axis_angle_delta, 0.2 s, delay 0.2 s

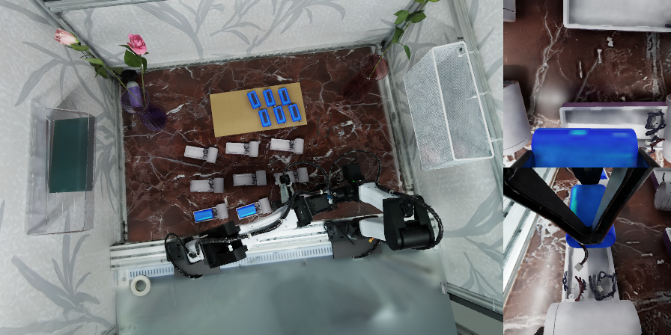R 129 -155 27, -6 87 -49, 100 7 0, 56. L 119 -56 65, 15 4 -99, 7 -100 -3, 68. Camera 108 72 1103, 16 -2 -99, -11 -99 0

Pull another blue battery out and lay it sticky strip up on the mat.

right position: -0.1 0.0 -0.1; rotation: -0.53 0.60 0.61 0.5; gripper: 7.4
left position: 4.9 2.1 5.0; rotation: -0.57 -0.69 -0.46 14.1; gripper: 5.5
